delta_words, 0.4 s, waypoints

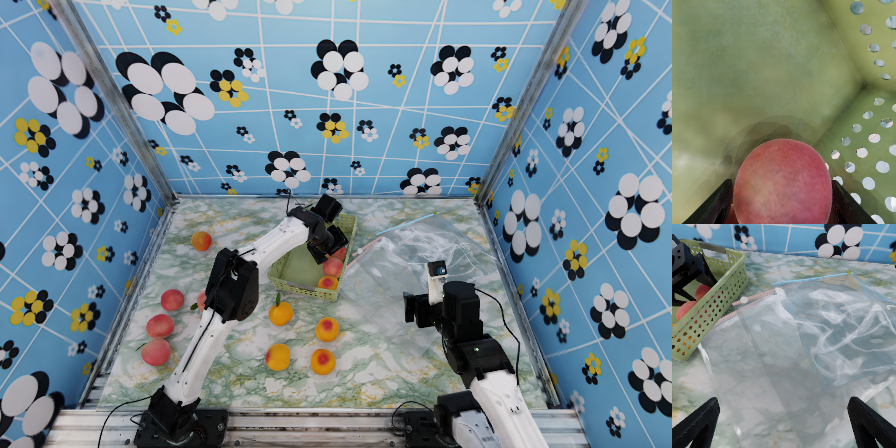R 214 728 377, -12 58 81, 99 0 15, 92. L -6 858 591, 32 92 23, 80 -39 45, 69. Camera 904, 0 77 63, 100 0 0

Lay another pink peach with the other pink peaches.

R right 0 open 1 L down 4 away 1 tipaway 1 tipleft 1 close 15
